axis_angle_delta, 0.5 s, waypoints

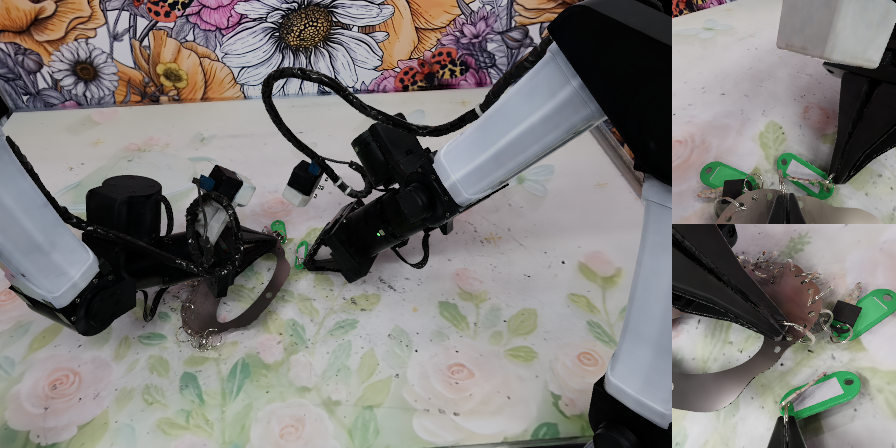R 286 -24 21, 14 72 -68, 88 -40 -25, 1. L 306 37 42, 46 -82 -34, -86 -50 5, 2. Camera -137 -39 512, 71 -3 -71, -6 -100 -2

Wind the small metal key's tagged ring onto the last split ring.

right position: 1.4 1.5 2.1; rotation: 0.53 -0.80 -0.27 7.3; gripper: 0.0
left gripper: 0.0
